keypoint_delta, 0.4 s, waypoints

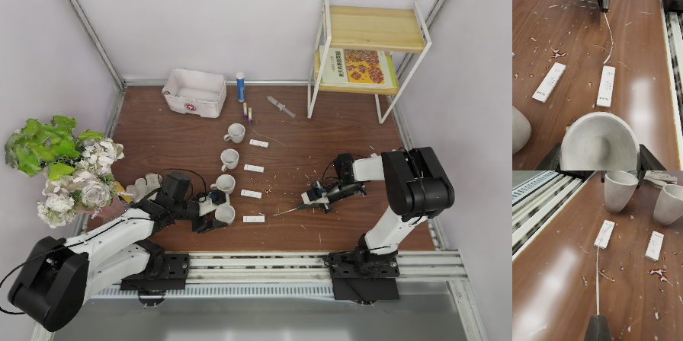R 147 832 326, -85 48 -22, -32 -14 94, 1. L -98 812 293, 77 63 13, 16 1 -99, 62. Camera 874, 1 88 48, 100 -1 0

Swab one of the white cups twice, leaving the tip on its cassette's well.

R500530502500493489503498481 L501500501503502468493501531
